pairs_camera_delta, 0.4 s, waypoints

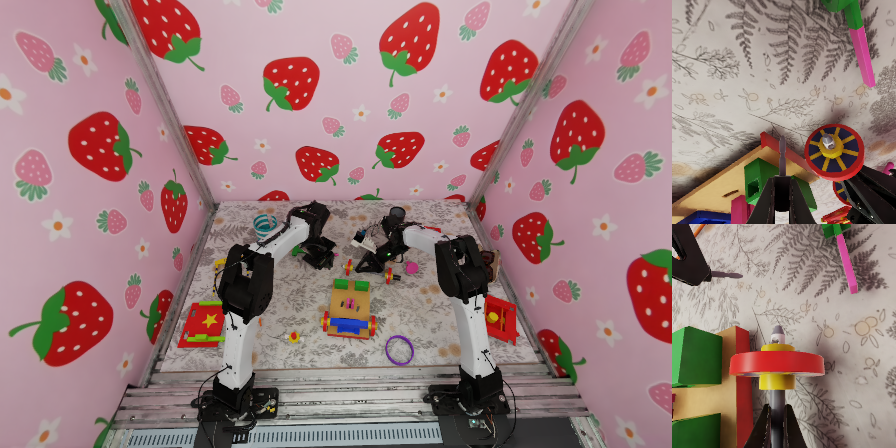R 83 159 973, -77 53 35, 20 -32 93, 10. L -25 141 923, 34 63 70, 64 -70 32, 10. Camera 863, 1 -67 -74

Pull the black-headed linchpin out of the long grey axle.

R: position x=+2 y=+5 z=+4 rotation rx=-0.5 ry=+0.9 rz=-0.5 grip=-10 | L: position x=-33 y=+9 z=+10 rotation rx=+16.7 ry=-1.7 rz=+17.3 grip=-10
